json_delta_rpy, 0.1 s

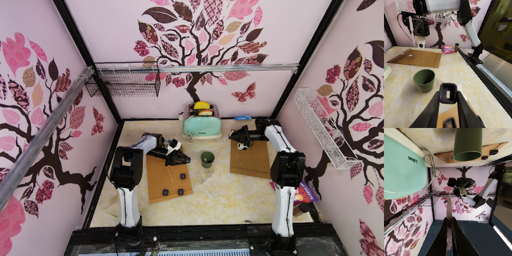R 463 -129 212, -2 98 -17, -100 -1 2, 9. L 334 113 162, -13 -97 -19, -98 11 14, 30. Camera -85 39 907, 65 5 -76, 8 -100 0

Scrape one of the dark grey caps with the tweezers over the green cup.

{"right": {"grip": 0.00}, "left": {"position": {"x": -0.3, "y": 13.1, "z": -4.8}, "rotation": {"roll": 0.6, "pitch": -0.8, "yaw": 1.3}, "grip": 0.21}}
